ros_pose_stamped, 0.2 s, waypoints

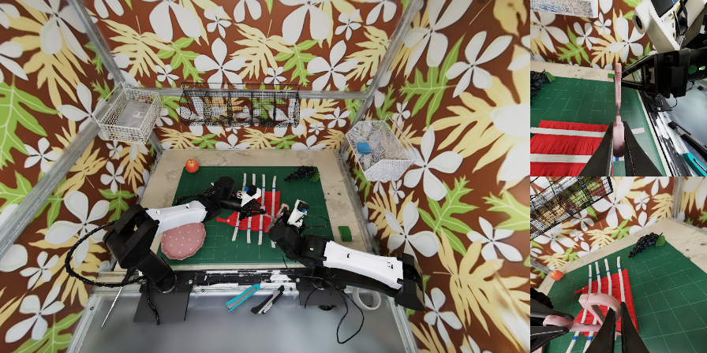R 217 -167 194, 93 0 -36, -14 -91 -38, 9. L 226 -73 186, -12 -95 -28, -98 7 18, 9. Camera -119 -60 880, 60 -3 -80, -2 -100 2
right_pose: {position: {x: 0.2168, y: -0.1674, z: 0.1945}, orientation: {x: -0.806, y: 0.169, z: -0.555, w: 0.119}}
right_gripper: {position: 0.0086}
left_pose: {position: {x: 0.2264, y: -0.0734, z: 0.1862}, orientation: {x: 0.584, y: -0.547, z: 0.352, w: 0.485}}
left_gripper: {position: 0.0091}

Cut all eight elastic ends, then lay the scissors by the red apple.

right_pose: {position: {x: 0.2158, y: -0.1676, z: 0.1824}, orientation: {x: -0.806, y: 0.167, z: -0.555, w: 0.117}}
right_gripper: {position: 0.0000}
left_pose: {position: {x: 0.2256, y: -0.0734, z: 0.1761}, orientation: {x: 0.586, y: -0.546, z: 0.349, w: 0.486}}
left_gripper: {position: 0.0000}
